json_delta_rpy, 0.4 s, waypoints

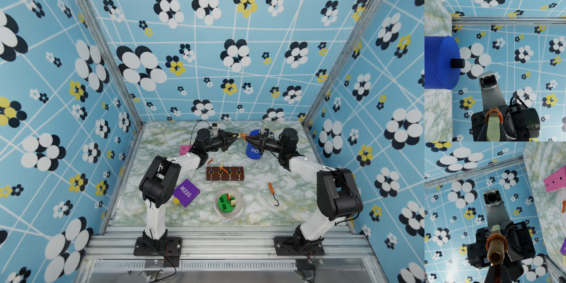R 413 -100 245, 39 92 -6, -25 5 -97, 6. L 436 -52 238, 40 -92 0, 0 0 100, 8. Camera -116 65 884, 62 0 -78, 0 -100 -1

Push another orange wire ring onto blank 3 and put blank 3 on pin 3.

{"right": {"position": {"x": -5.6, "y": 9.4, "z": -0.5}, "rotation": {"roll": -0.2, "pitch": 0.4, "yaw": 0.9}, "grip": 0.24}, "left": {"position": {"x": 23.4, "y": 5.0, "z": -49.1}, "rotation": {"roll": 18.9, "pitch": 9.0, "yaw": 10.9}, "grip": 0.00}}
